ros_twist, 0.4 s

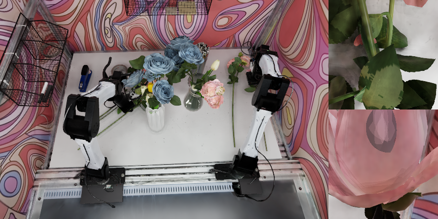R 456 -494 31, 1 -25 -97, -3 -97 25, 1. L 328 189 28, 2 -28 -96, -78 -61 16, 3. Camera -157 35 964, 46 -2 -89, -4 -100 0

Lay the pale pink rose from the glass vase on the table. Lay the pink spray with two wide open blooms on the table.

right_twist: {linear: {x: 0.000, y: 0.001, z: 0.000}, angular: {x: 0.00, y: 0.00, z: 0.00}}
right_gripper: {position: 0.000}
left_twist: {linear: {x: 0.005, y: 0.000, z: 0.001}, angular: {x: 0.01, y: 0.00, z: 0.00}}
left_gripper: {position: 0.000}
